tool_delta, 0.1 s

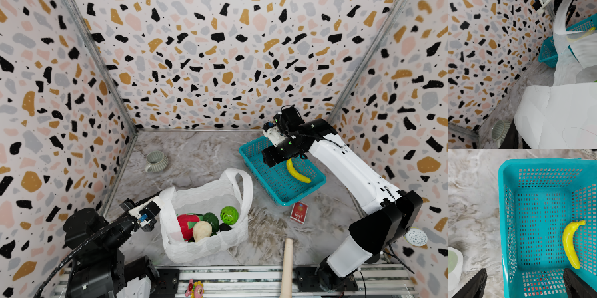R 201 559 429, -12 92 38, 90 -7 44, 82. L -177 493 236, 54 16 83, 62 58 -52, 6. Camera 794, 1 77 64, 100 -1 0

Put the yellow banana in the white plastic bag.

R486542510488493497501 L500500500500500500494
